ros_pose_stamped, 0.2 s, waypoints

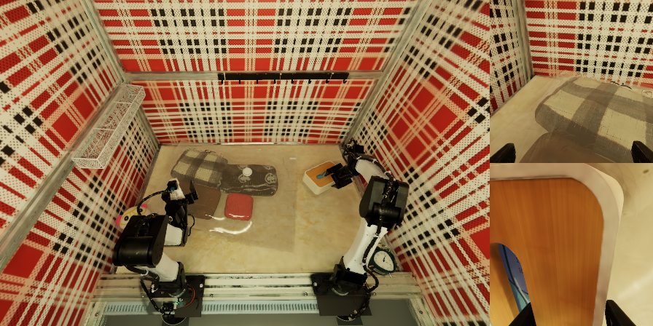R 441 -379 71, 29 21 -93, -83 -43 -36, 53. L 369 334 146, 98 19 -6, 19 -98 6, 92. Camera -119 54 892, 63 -1 -77, -1 -100 0
right_pose: {position: {x: 0.4407, y: -0.3793, z: 0.0712}, orientation: {x: -0.841, y: 0.508, z: -0.073, w: 0.168}}
right_gripper: {position: 0.0532}
left_pose: {position: {x: 0.3690, y: 0.3343, z: 0.1457}, orientation: {x: -0.723, y: -0.091, z: -0.683, w: 0.042}}
left_gripper: {position: 0.0920}

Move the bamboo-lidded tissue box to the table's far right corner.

right_pose: {position: {x: 0.5000, y: -0.3912, z: 0.0906}, orientation: {x: -0.783, y: 0.580, z: -0.130, w: 0.184}}
right_gripper: {position: 0.0125}
left_pose: {position: {x: 0.3690, y: 0.3343, z: 0.1458}, orientation: {x: -0.723, y: -0.091, z: -0.684, w: 0.042}}
